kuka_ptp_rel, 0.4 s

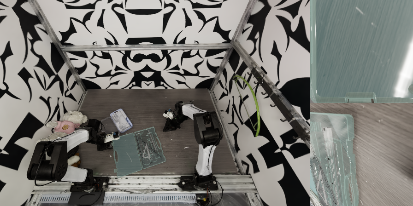R joints 11 114 75 -57 -41 -8, 309 -132 59, -20 63 -75, 22 -71 -66, 9. L joints 0 84 36 -34 21 70, 227 236 15, 10 -38 -92, -95 -30 2, 37. Camera -117 -59 889, 62 0 -78, -1 -100 0

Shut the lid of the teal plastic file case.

R: GRIP(7.5)
L: PTP_REL {A1 -0.06, A2 0.12, A3 0.14, A4 -0.19, A5 -0.19, A6 -0.18}
L: GRIP(29.1)
